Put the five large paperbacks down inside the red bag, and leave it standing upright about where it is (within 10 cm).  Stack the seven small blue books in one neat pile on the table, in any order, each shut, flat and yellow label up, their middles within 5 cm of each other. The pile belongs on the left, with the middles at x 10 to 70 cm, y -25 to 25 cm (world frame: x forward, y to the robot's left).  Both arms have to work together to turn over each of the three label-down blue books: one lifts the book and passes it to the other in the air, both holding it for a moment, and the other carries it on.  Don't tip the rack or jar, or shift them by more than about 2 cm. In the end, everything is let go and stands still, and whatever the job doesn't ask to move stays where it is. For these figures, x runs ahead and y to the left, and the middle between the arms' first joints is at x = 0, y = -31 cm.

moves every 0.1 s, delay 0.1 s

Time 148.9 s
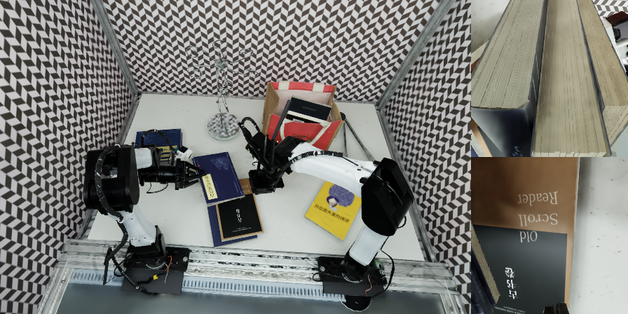C556 R523693340477597496595523519000 L474683363596518519517402510024

R505503494498499498500 L443490554499460507490
R503501496 L438490556499457508490
R503501497 L434489557500454509490
R503501497 L429485558502452509490
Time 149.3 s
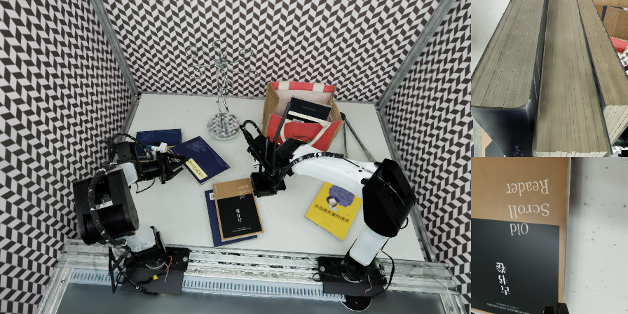C556 R524694339477597496595523520000 L458680374582524553514403522024

R503501497 L425481558504450509490
R503501497 L419475559506448509490
R503501497 L414470560507446509490
R502501498 L415464556510447509490
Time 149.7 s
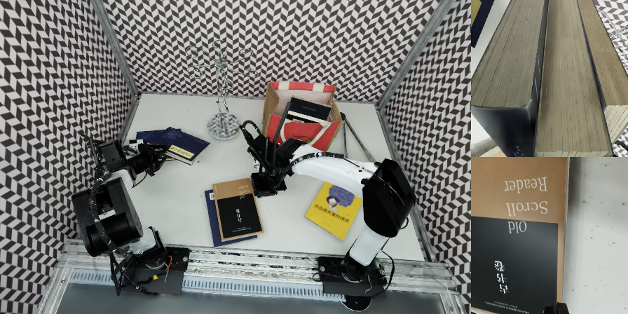C556 R524694339478597495595522520000 L440679386554532578507406534024

L416456554512448510490
L422450551516453510490
L428446548518458510490
L446459538519469509490
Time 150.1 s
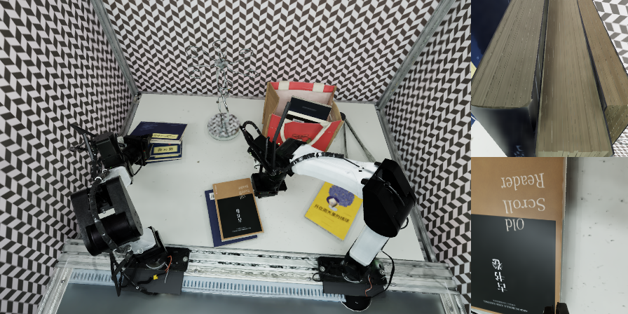C556 R525694338479598494596522520000 L423676396521536591497407537024

L462471530519478508490
L474482523519486508490
L481489518519491509490
L483496513517491509490
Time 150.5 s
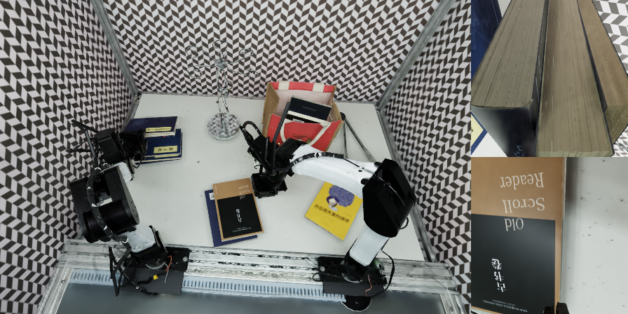C556 R525694338479598494596522520000 L419680399514535593494407536024

L483499511516491508490
L483503509512490507490
L483507507509490507490
L482504507507489506490
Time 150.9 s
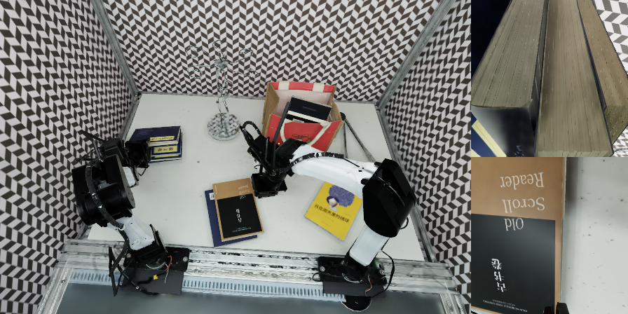C556 R525694338479598494596522520000 L420690398515537592492408538024

L482512503501489505490
L482508502500489505514
L483504500499489505507
L482506499500489506522
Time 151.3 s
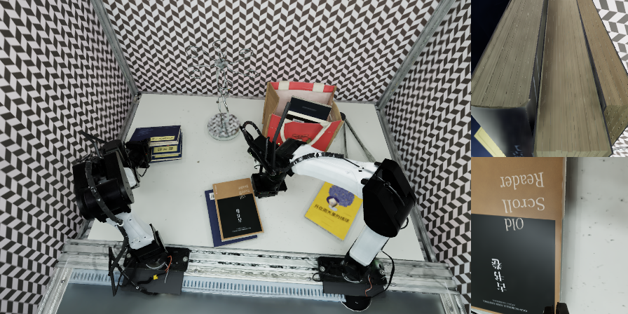C556 R525694338479598494596522520000 L420692398516537592491408539033

L481503499503491508514
L482499496507491510509
L484498492509492510500
L487506481505492508500
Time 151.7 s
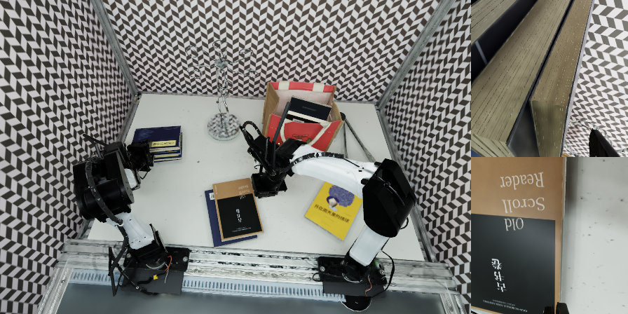C556 R525694338479598494596522520000 L422696395517539590492409541046

L488511474502492505500
L491501470500493504500
L493487469500494503500
L491466480504495505500
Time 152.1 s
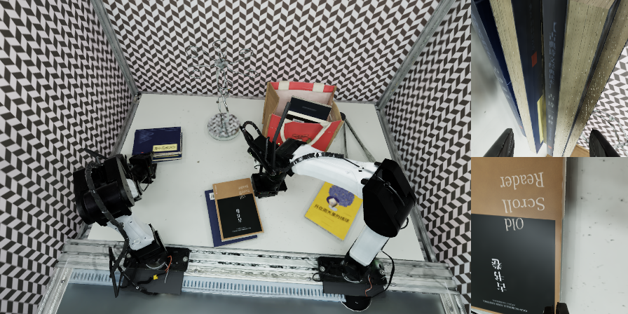C556 R525694338479598494596522520000 L424698385519542589489411544046

L490457488505495505500
L489465495505494505500
L488471501505494505500
L485486504503492505500
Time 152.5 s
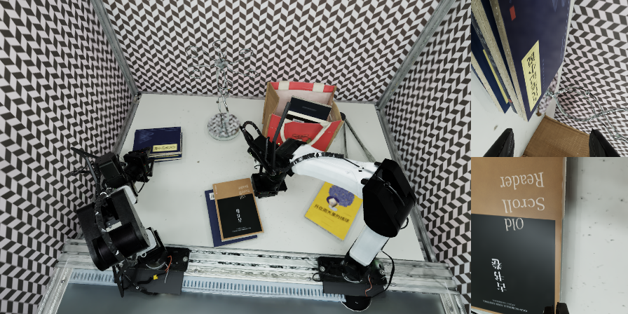C556 R525694338479598494596522520000 L426683382523534591491408537046

L482495505502491505500
L480497506502490506500
L479496506503490506500
L479496507503489507500
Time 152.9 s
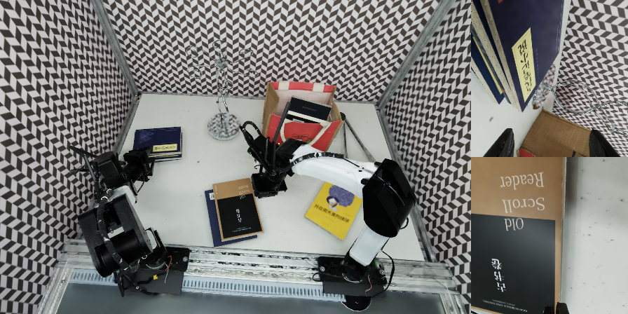C556 R525694338479598494596522520000 L427683381525535590490408538046

L478495507503489507500
L479495507503489507500
L481496507503490506500
L484496506503492505500
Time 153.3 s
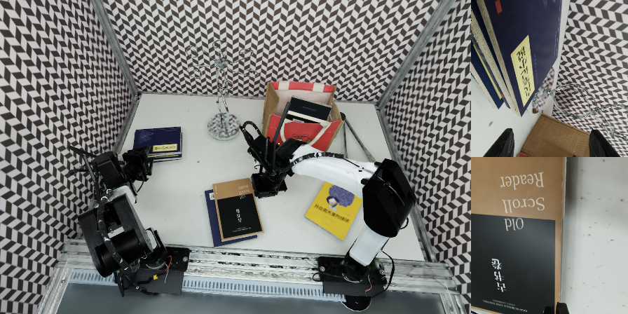C556 R525694338479598494596522520000 L425682382521534592492407536046

L488499504501494504500
L492501501500495502500
L496502500
L498502500
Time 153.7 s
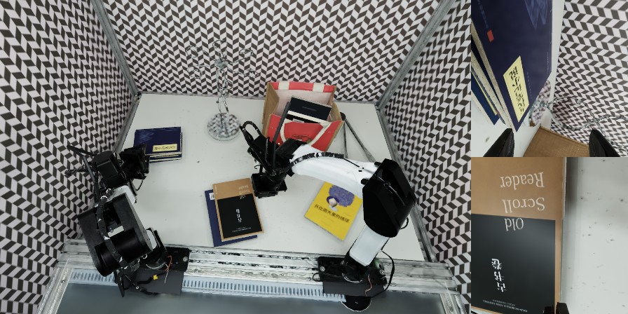C556 R525694338479598494596522520000 L422681383514533593493406534046

L501502499
L502502499
L502503499
L502503498
L502502499
L502502499
L502502499
L502502499
L502502499
R494507502500501500500 L515509491495508500500
R489514503501502501500 L527516482491515500500
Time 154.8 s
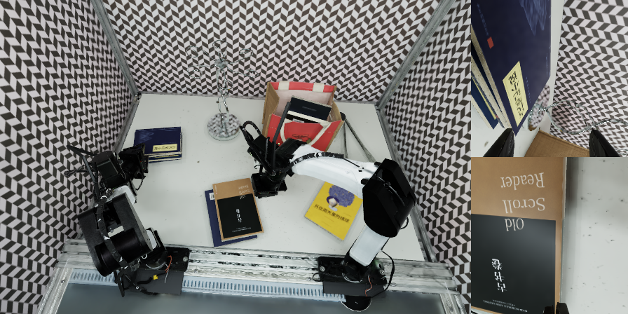C556 R525694339478597495595522520000 L422682383514534593493407535046

R488522503 L546516466488528503500
R489531502 L559511454488537505500
R492531499 L569502446490545507500
R493527498 L574496442492550508500
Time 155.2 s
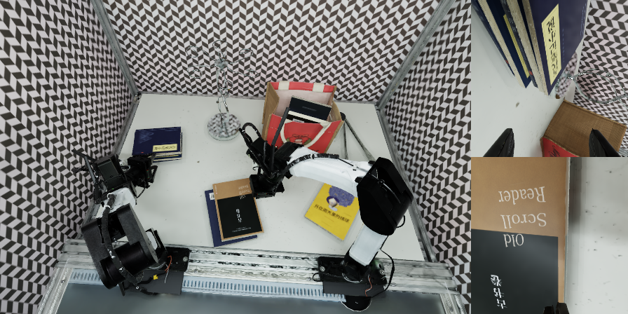C556 R523700340477597495596523518000 L435686373537545581508412546046

R496518497500499499500 L576496440493553506500
R498512497 L575499439492553504500
R499509497 L573499440494551502505
R499508496498499498500 L571496443496549501505
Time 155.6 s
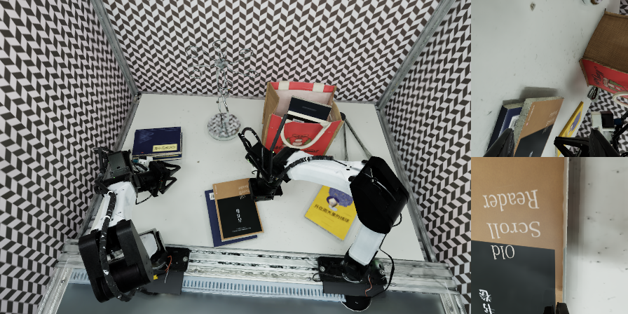C556 R523703339477597496596523518000 L459686359568554549538416540048

R498506497 L567498448498544498500
R498506497 L563500454498540497500
R498506497 L551506466499530497500
R498506497 L541510476500522498500
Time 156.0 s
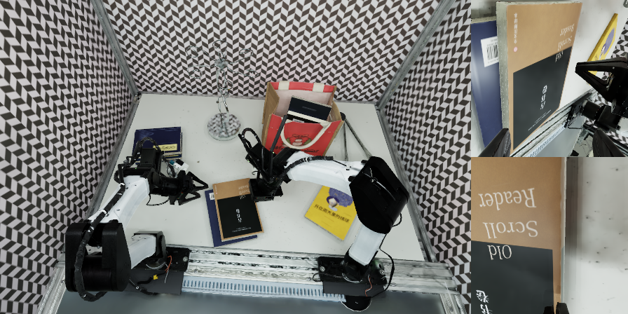C556 R523704339477597496596523518000 L482688343583555510553418521051

R498505497 L525510488501511498500
R498501498 L515509495502505497500
R498499499 L508503500502502497500
R499498501 L505498499502501498500
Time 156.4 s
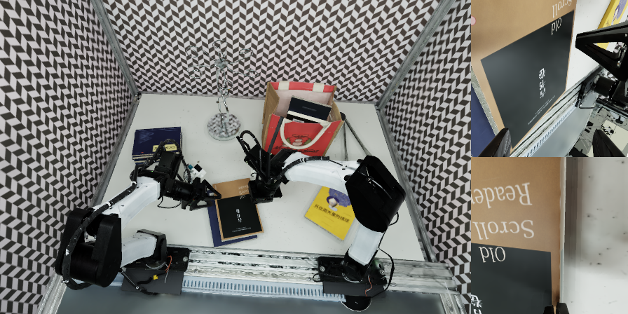C556 R523705338479598494596522518000 L488691340584554503553417515051

L504496499
L502496498
L501497497
L501497497
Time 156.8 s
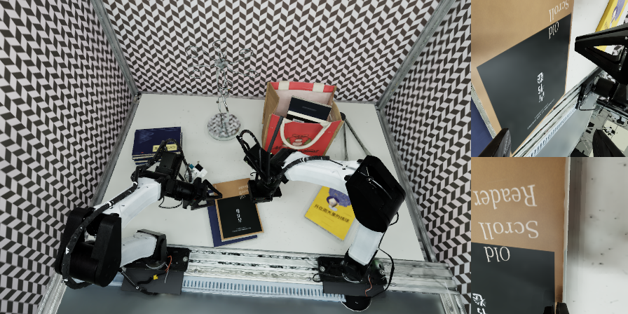C556 R522705338479598494596522519000 L489691340584554503553416513051

L501497497
L501497497
L501497497
L501498497
L501499497
L501499498
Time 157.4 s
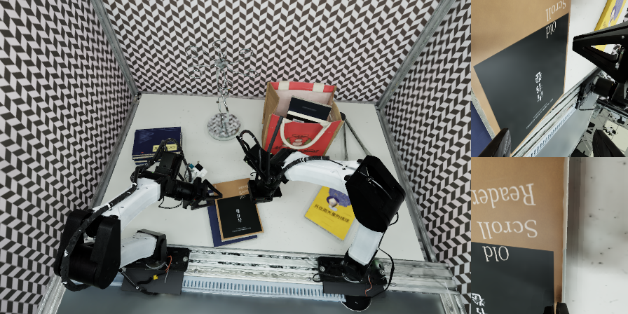C556 R522705338479598494596522519000 L489690340584553503553416513051

hold
hold
hold
hold
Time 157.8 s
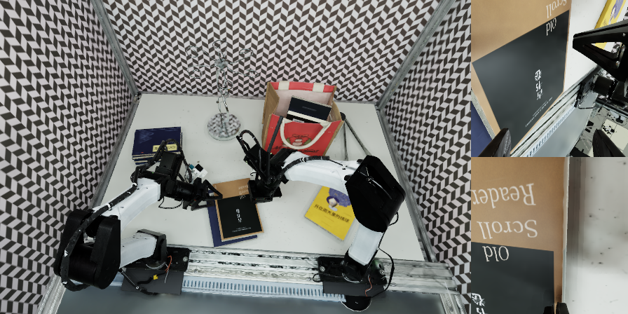C556 R522705338479597494596522519000 L489690340585553503552416514051

hold
R499501500
R499502501 L500500500
R500505500
R501507501
R503511499500499500500
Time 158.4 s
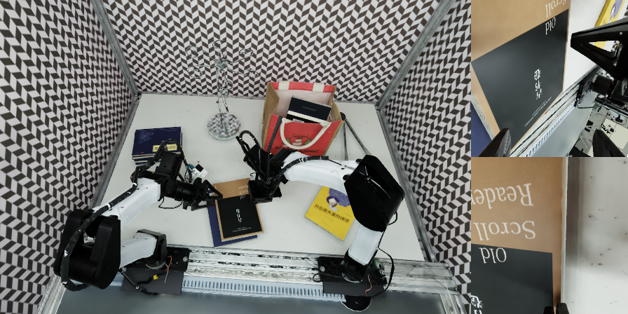C556 R522705338479598494596522518000 L489690339585553503552416514051

R505516498499498499500
R508521494498498498500
R509523493497498497500
R509522492497499497500 L500500502
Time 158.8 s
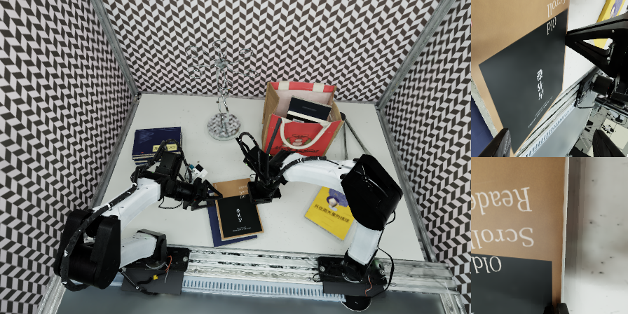C556 R523708338479598494596522520000 L489690339585553503552416514051

R509523491497499497500 L501500504
R508520490497500497500 L506502507501498499500
R507517490497500496500 L510503511502498499500
R507515490497500496500 L517507512503498499500
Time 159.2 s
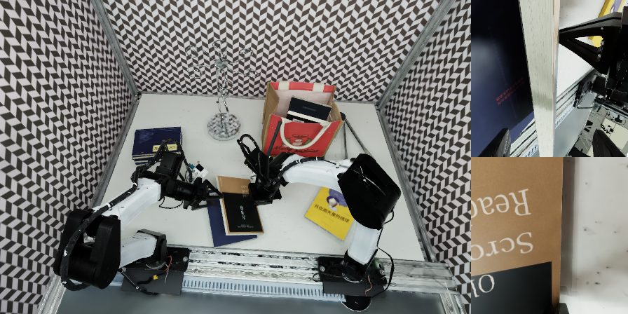C556 R523710339479598493596522520000 L491690340585552503551415513051

R508516489497500496500 L521512512502497499500
R508515489497500496500 L521514510501497500490
R508516490497500496500 L518514510501497500490
R508516490497500496500 L511509511502497498468
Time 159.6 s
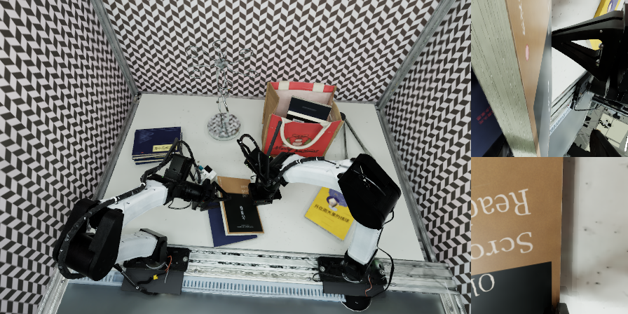C556 R523710339479598493596522520000 L498693340586550500550414513042

R508515490497500496500 L506507510502497496473
R507512490497500497500 L502504508502497495472
R506509491498500497500 L501503506502498495485
R511496492498498499500 L502495504503499493489
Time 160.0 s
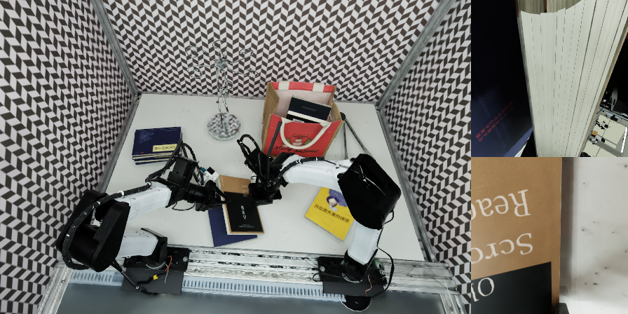C556 R523710339479598494596521519000 L498696340587548501548413514013

R516482492498497500500 L502491503503500492489
R526468494499494503514 L501480503501500490489
R532454499502492506505 L500470502499500489490
R532443504511485517506 L499454502500500487490
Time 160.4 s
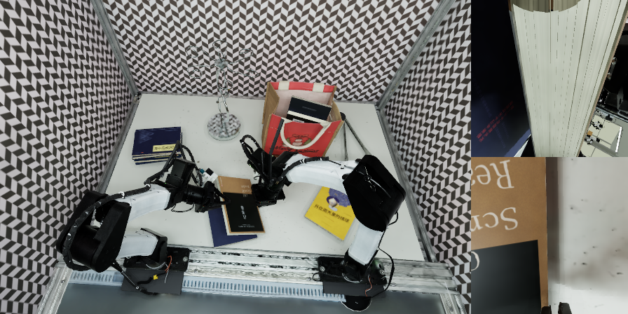C556 R529705338478597492595523522007 L498694340589545503544412517012

R529442503517478524500 L499442501500501486490
R525444493527469531513 L506422508504501484490
R520444489535462535509 L512409514508502482490
R517445484545459534512 L517403520508502480490
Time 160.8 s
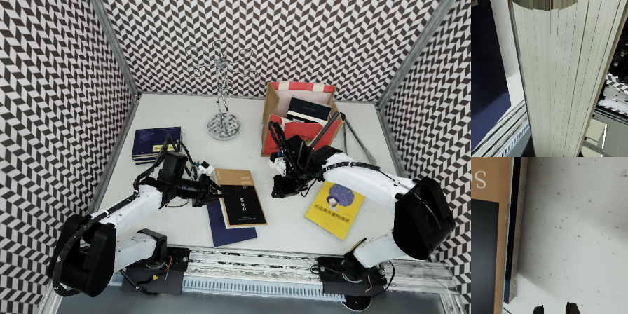C556 R541690338454589504580539546016 L498676342594535506534407515012

R514443484553458533508 L519402524508501479490
R513444482562459528513 L522404528510500478490
R514444480568461523509 L524403531513500477490
R514444479575463516512 L533415537515501477490
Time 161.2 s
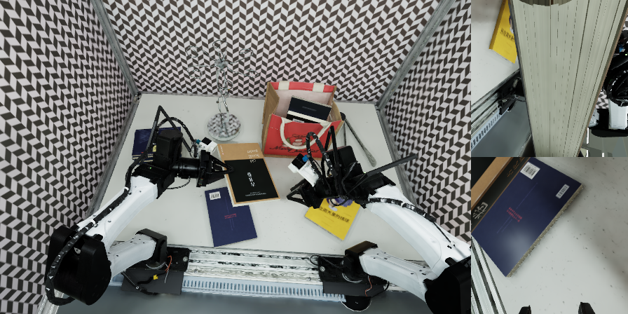C556 R549677334427564525547521585032 L503652350598518508517402511012

R514444478580466512508 L539426542516502477490
R514444481584470504510 L542451542513502481490
R514444484587474498506 L540469541511501484490
R509445493585479491500 L528478531510499488490
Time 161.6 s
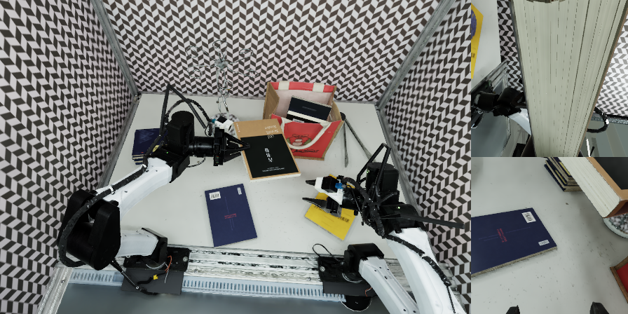C556 R556661334416531544527453584045 L516644361600505503504401511012

R504447499584482487500 L517481522510498491490
R497451507579486484500 L507476514511497492490
R494452515575491484500 L504473511512497493490
R488460518561495487500 L503474510512497494490
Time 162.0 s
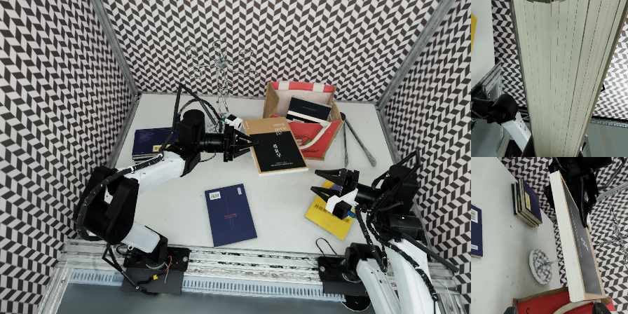C556 R557647338412508547509406532045 L520646364600503503502401513012

R482468519547497491500 L503476510512497494490
R481478515530500495500 L503477509511497494490
R484485513517502499500 L503478509511497494490
R491490507509503500500 L502478509511497495490
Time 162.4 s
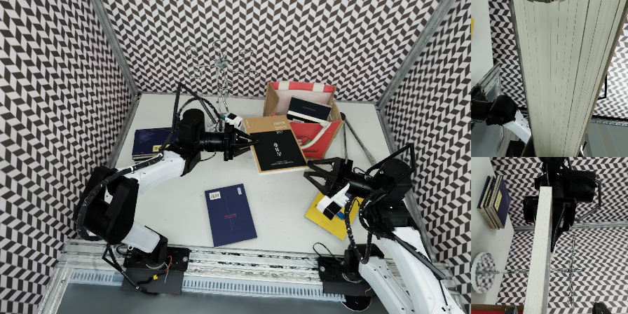C556 R549641342408500539501400502045 L520645364600502503501401512012

R496495504505503501500 L502480509510497495490
R500495502504503501500 L501485506508497496490
R501495501504503501500 L500492504505498497490
R502496501503503501500 L500497502
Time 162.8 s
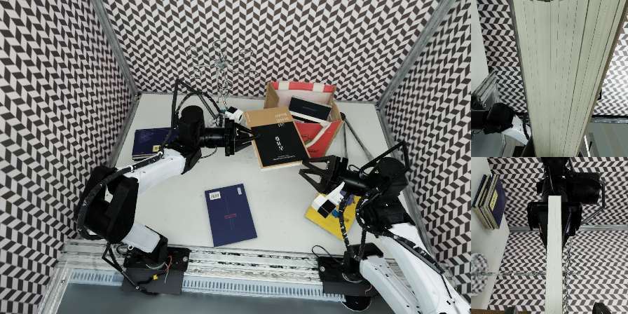C556 R548640343408499539501400501045 L521640366600497504497400504012

R502496501503503501500
R502496501503502501500
R501496501503502501500
R501496500502502501500 L500502500
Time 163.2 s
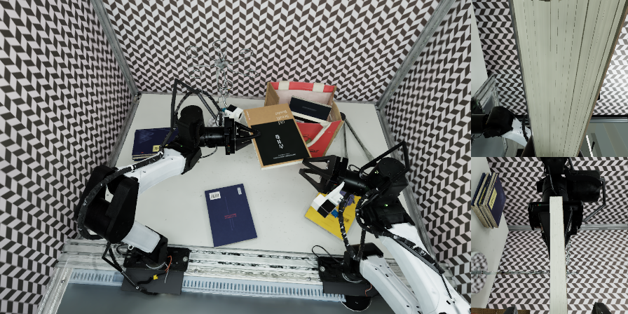C556 R548640343408498540502400500045 L521639366600496505496400502012

R501497500 L500502500
R501497499 L500502500
L500502500
hold
